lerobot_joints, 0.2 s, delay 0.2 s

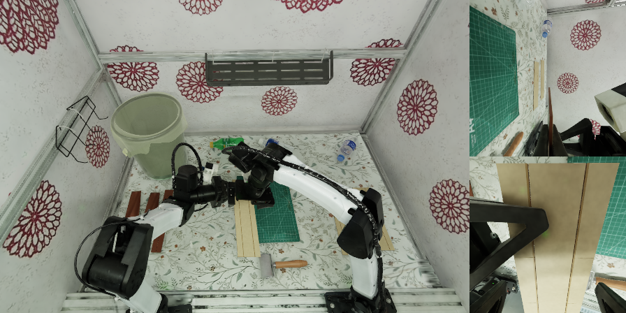R joints 45 116 113 -78 -11 47, 273 21 185, 1 26 -97, 0 -97 -26, 93. L joints -19 95 46 25 52 -66, 339 43 177, 26 -93 -25, -1 -26 97, 2. Camera -104 68 878, 64 -3 -77, -7 -100 -2
{"right_j1.pos": 45.3, "right_j2.pos": 115.7, "right_j3.pos": 113.3, "right_j4.pos": -77.8, "right_j5.pos": -11.5, "right_j6.pos": 47.0, "right_grip.pos": 98, "left_j1.pos": -19.3, "left_j2.pos": 95.2, "left_j3.pos": 45.7, "left_j4.pos": 25.1, "left_j5.pos": 51.9, "left_j6.pos": -66.1, "left_grip.pos": 2}

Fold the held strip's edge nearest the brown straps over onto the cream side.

{"right_j1.pos": 43.9, "right_j2.pos": 112.4, "right_j3.pos": 110.0, "right_j4.pos": -75.2, "right_j5.pos": -14.1, "right_j6.pos": 46.7, "right_grip.pos": 100, "left_j1.pos": -19.3, "left_j2.pos": 95.2, "left_j3.pos": 45.7, "left_j4.pos": 25.2, "left_j5.pos": 51.9, "left_j6.pos": -66.1, "left_grip.pos": 0}
